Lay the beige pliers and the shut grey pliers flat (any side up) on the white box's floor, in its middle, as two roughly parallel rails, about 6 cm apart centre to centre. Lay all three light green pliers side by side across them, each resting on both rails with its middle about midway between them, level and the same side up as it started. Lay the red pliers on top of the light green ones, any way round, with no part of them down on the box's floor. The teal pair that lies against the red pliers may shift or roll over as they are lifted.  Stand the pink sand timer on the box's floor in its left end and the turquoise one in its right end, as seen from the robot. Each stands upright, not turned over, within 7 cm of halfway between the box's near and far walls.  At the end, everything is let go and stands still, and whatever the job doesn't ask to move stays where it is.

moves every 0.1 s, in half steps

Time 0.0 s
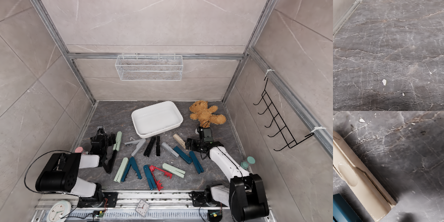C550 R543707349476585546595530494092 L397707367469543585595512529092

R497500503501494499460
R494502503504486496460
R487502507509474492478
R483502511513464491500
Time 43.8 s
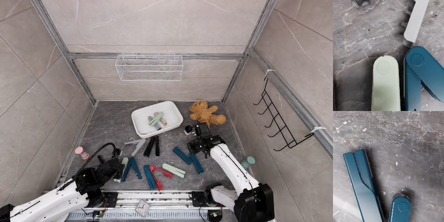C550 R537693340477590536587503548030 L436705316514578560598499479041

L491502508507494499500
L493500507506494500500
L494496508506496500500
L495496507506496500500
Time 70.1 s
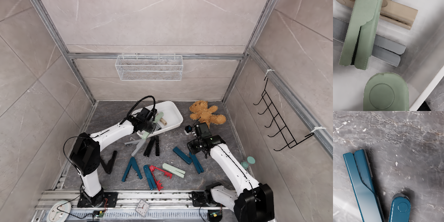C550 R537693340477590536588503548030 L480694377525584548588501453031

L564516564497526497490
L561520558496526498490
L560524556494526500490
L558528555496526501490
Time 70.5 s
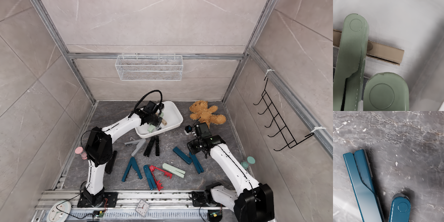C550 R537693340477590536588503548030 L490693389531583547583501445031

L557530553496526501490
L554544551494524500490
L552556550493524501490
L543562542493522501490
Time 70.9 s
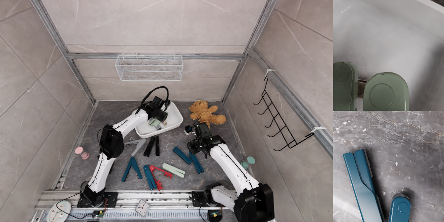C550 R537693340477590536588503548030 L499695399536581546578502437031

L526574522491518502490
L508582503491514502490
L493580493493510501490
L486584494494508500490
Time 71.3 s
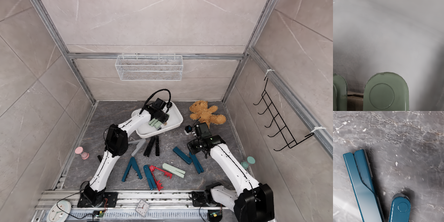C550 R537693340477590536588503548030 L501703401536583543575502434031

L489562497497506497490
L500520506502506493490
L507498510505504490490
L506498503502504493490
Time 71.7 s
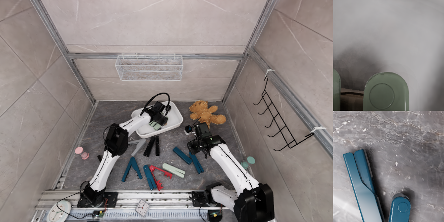C550 R537693340477590536588503548030 L499711400535584541574501433031

L504500502502504493490
L503502500500504494490
L501500499499504496490
hold
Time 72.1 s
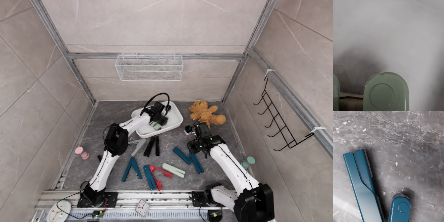C550 R537693340477590536588503548030 L499712401537583541574500432031

L500498497
L500498497
L500498497500502500514
L500498497500500500511
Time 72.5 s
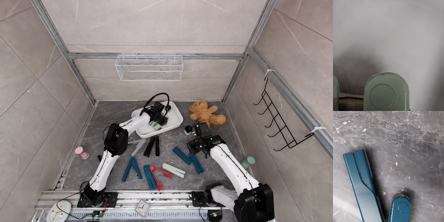C550 R537693340477590536588503548030 L499712400538583540573499432037

L500498497500500500508
L500494500
L500472500
L500450500
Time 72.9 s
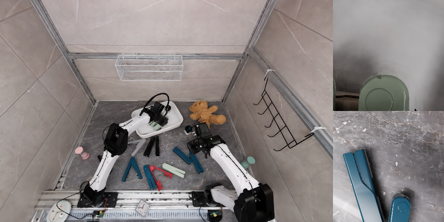C550 R537693340477590536588503548030 L499711400538584539573499432042

L500422500
L501396501
L494394484501504501500
L482410462498506504500
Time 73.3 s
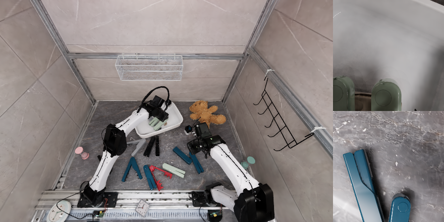C550 R537693340477590536588503548030 L500698401540582542573500432042

L482446433493518510500
L489470420490526512500
L495500409489536515500
L504518401488540516500
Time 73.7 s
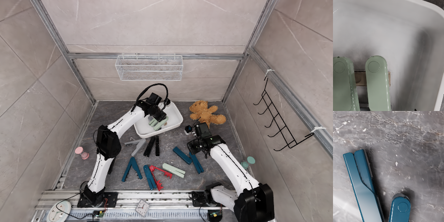C550 R537693340477590536588503548030 L496688391541584536565502424042

L510528396487544515500
L513522399491546511500
L511518403494546508500
L510516404495546507500
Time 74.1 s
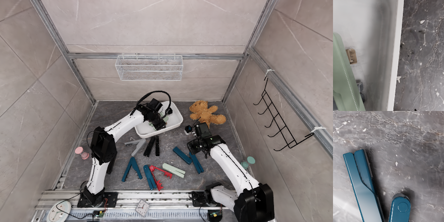C550 R537693340477590536588503548030 L496691377541588524549501413042

L514514409496548504500
L514516409494548503500
L514520409496548501500
L511522406494548500500
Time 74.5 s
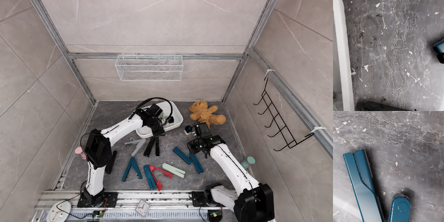C550 R537693340477590536588503548030 L497693362544589512526500404042

L514520406496548498500
L517516409496548496500
L517514409497546494500
L517514409498546491500
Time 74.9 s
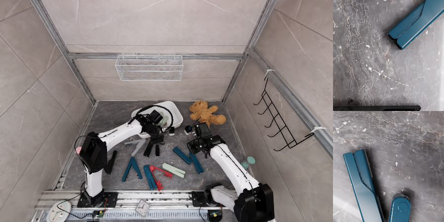C550 R537693340477590536588503548030 L497696349545589501507498400042

L515516407498546491500
L517514409496546490500
L517516409498546489500
L515516407496546487500
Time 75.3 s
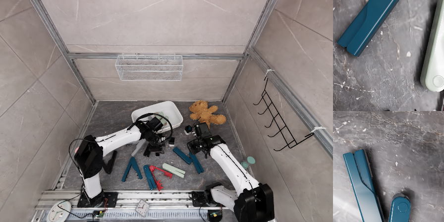C550 R537693340477590536588503548030 L497698336547588491486498401042

L517520409496544487500
L521520419496540487500
L521520432496534487500
L522524450496524490500
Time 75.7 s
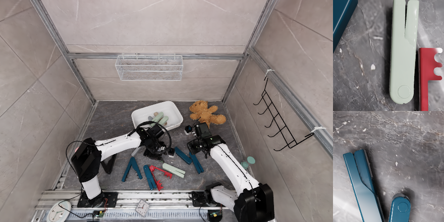C550 R537693340477590536588503548030 L499701323549585481466498406042

L523526463496516493500
L522524471497510494500
L521524475496508496500
L518526478494506497500
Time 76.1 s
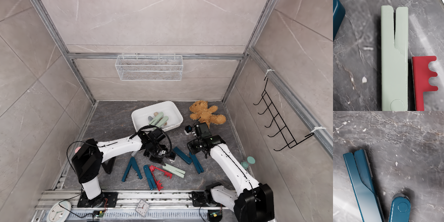C550 R537693340477590536588503548030 L501703319551583479460501408042

L515524481493504498500
L515528481493504501500
L514530479491504502500
L512532478490504504500
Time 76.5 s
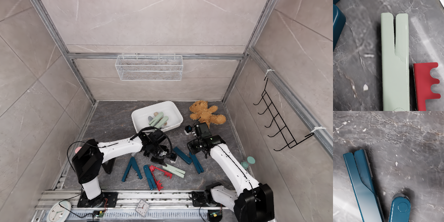C550 R537693340477590536588503548030 L503703319553582480459504409042

L507534480490502504500
L502534482490502507500
L501534483488502508500
L502530485490502507500
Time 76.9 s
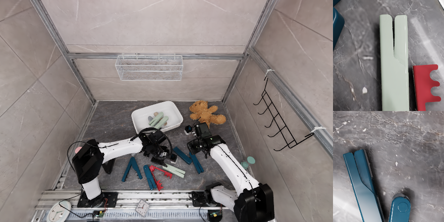C550 R537693340477590536588503548030 L503704318553582480458504409042

L502530485490502507500
L502530485490502507500
L502526487490500507500
L500514492493500504500
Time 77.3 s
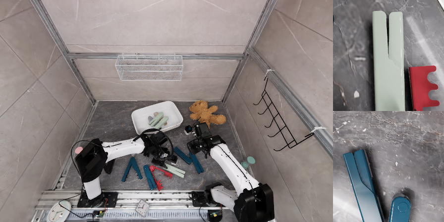C550 R537693340477590536588503548030 L504708317551583476458500409042

L499502496
L500496497
hold
hold
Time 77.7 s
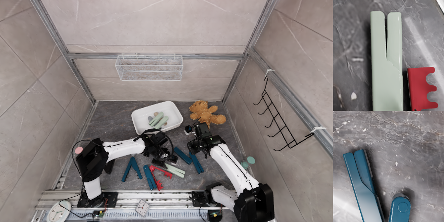C550 R537693340477590536588503548030 L504708316551583475458499409042

hold
L516502494499498496513
L532506487496498490513
L558514477494496481507
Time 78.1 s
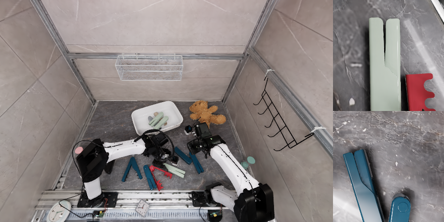C550 R537693340477590536588503548030 L505707315552582475458498409054

L573524471490494474500
L560524477491492478500
L554518485492492480500
L553510495495492480500
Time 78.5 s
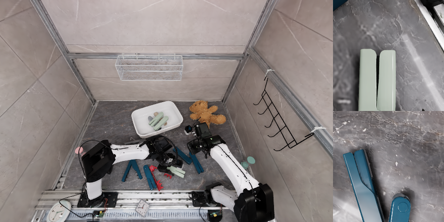C550 R537693340477590536588503548030 L514712310559575471460497408054

L557520494499494484500
L554538488500496489500
L549544488502498493500
L544538495503496494500
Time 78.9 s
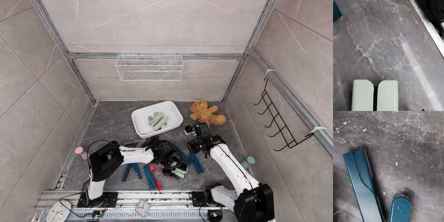C550 R537693340477590536588503548030 L521717306561573469460495408054

L532520506505496493500
L526504514507496493500
L520494519509496492500
L516496518509496495500
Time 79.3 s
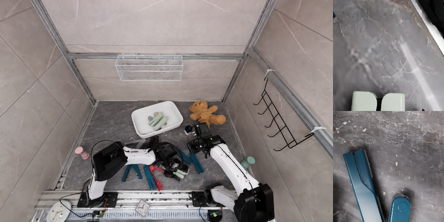C550 R537693340477590536588503548030 L522719305562572469460494408054

L515496516509496495500
L513496518507496496500
L512498516507498496500
L509498510506498497500
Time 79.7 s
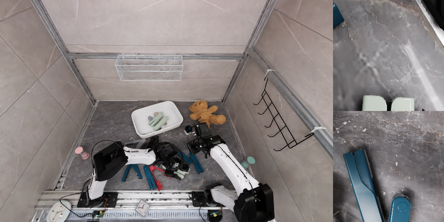C550 R537693340477590536588503548030 L524719306563572471461497408054

L504500507504498499462
L500500503501500499462
L500502500500500500480
L499502499500500500490
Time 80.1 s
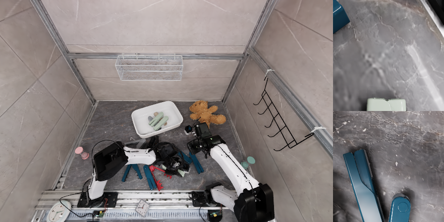C550 R537693340477590536588503548030 L524719307564572473462499408027

L499502499500500500490
L499502499499500501490
L497480497
L497460497
L497428497
L499396499
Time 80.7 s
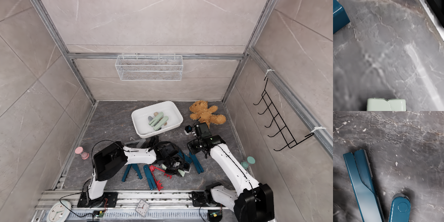C550 R537693340477590536588503548030 L524717307563573472462497408027

L499368499
L497356497
L492394494
L485440489
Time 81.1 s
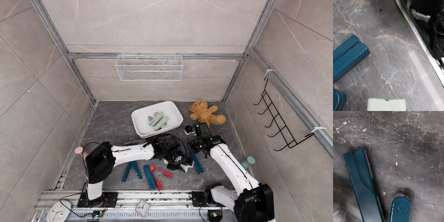C550 R537693340477590536588503548030 L527699309566571474462501407027

L479478486497500506490
L484488488497500506490
L488484492
L492482494
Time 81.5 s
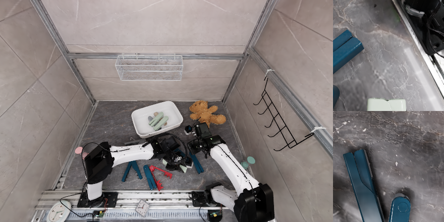C550 R537693340477590536588503548030 L525699307563573472462498408027

L496482498
L499486499
L500494500
hold
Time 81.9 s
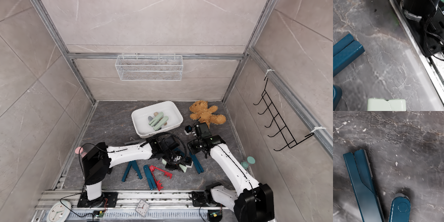C550 R537693340477590536588503548030 L525697307564572473462499407027

L500504500
L500504500
L500504500
L500504500
L500504500
L500504500
L500504500
L500504500
R512496508499506499500 L500504500
R523492517497512497500
R545482532497524497500
R560470542497532494500
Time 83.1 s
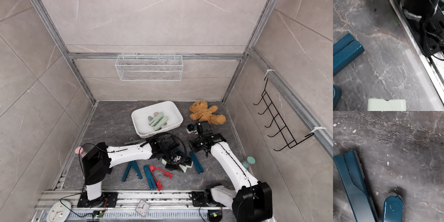C550 R541692343480591537591503542029 L524697307564572473462499407027

R567466547500534494500 L493498522500494503490
R566470543499534493500 L487492542500490506490
R544482525497522494500 L479488568501482507490
R524492508497512497500 L473482589501476507490
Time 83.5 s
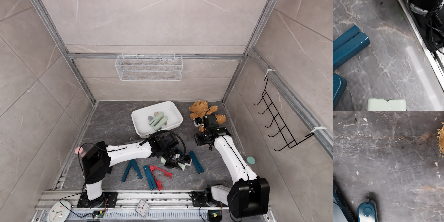C550 R550688350488591540596500528029 L522697312563574476466498406027

R510496499497506497500 L473480595502474509490
R506498497 L472484594501474510490
R504496499 L472490591501474510490
R503496500 L472500588498474510490
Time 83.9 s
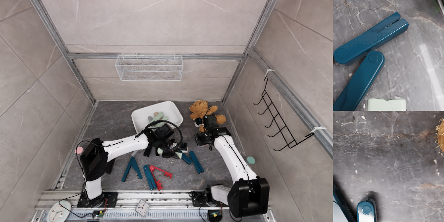C550 R550688349489591539596500527029 L518693326564575486480499402027

R503496500 L469510591497472511490
R503496503 L468514592497472511490
L469514591498472510490
L470512592500472508490
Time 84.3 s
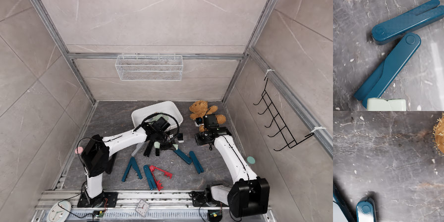C550 R551688349490591539596500526029 L514694339563578495494498400027

L472512594501472507490
L472510594501472507490
L470510595500472506490
L469510596501472504490
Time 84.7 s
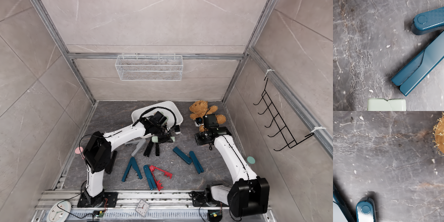C550 R551688349490592539597500526029 L509694353561579505508500400027

L469512593500472503490
L470512595500472503490
L473510598501470501490
L473508598503470500490
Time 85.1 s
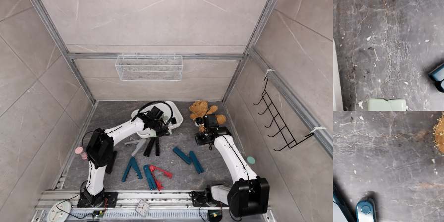C550 R551688349490592539597500526029 L505696364560579512520500402027

L470508598503470500490
L471508602503470497490
L473506604504472496490
L473506604506470495490
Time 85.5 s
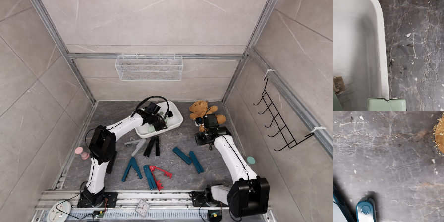C550 R551688349490592539597500526029 L501697377557579521534500406027

L471506605506470495490
L474504602507472493490
L471502605507472493490
L470504606507470493490
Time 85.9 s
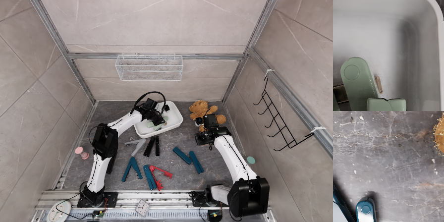C550 R551688349490592539597500526029 L497698391556578530546501411027

L470504606506470492490
L469506605507470490490
L469508605507470490490
L469506602507472490490
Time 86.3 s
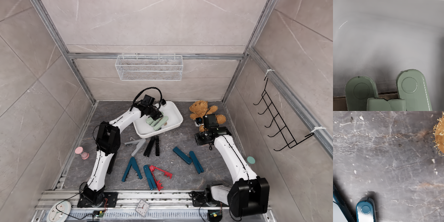C550 R551688349490592539597500526029 L492699406553575540560500420027

L469510605509472489490
L469512599509474489490
L469516591507476490490
L477512570506482492490
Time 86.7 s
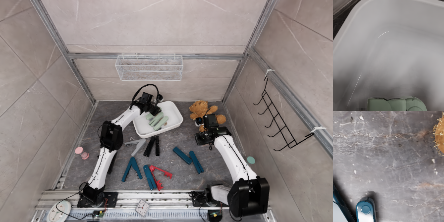C550 R551688349490592539597500526029 L488701419551571548569499427027

L482520549505486493490
L489526535506490495490
L492530529507492496490
L492540524504492499490
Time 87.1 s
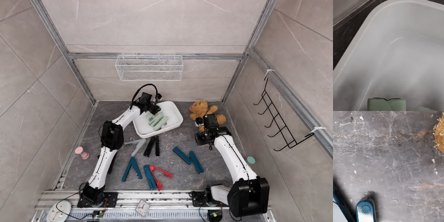C550 R551688349490592539597500526029 L487702422551569551571499430027

L491544517501494499490
L491538514
L492538512
L492534512
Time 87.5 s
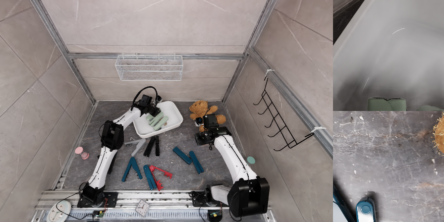C550 R551688349490592539597500526029 L487707422551570551572498431027

L495526513
L494518514
L494514514
L494506514
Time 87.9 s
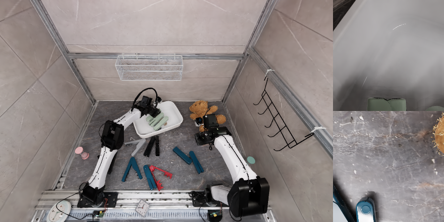C550 R551688349490592539597500526029 L487709422551570551572498431027

L494506514
L492508512
L492506512
L494506511
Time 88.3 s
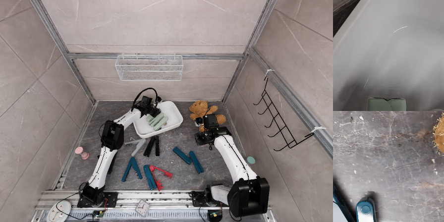C550 R551688349490592539597500526029 L487709422551569552572498431027

L493508510
L493510507
L496512504
L499512501
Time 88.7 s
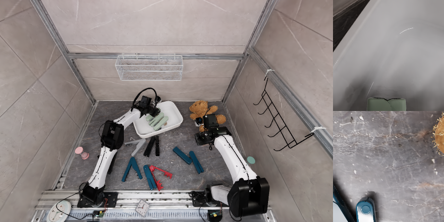C550 R551688349490592539597500526029 L486709424550568553573499432027

L501508499
hold
hold
hold
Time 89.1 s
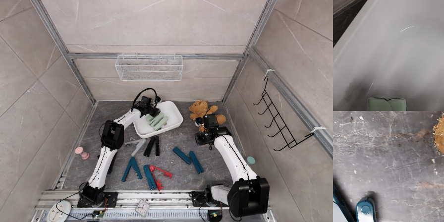C550 R551688349490592539597500526029 L486710424550568553573499432027

L501500499499500501519
L501500499500500500519
L501500499500500500514
hold
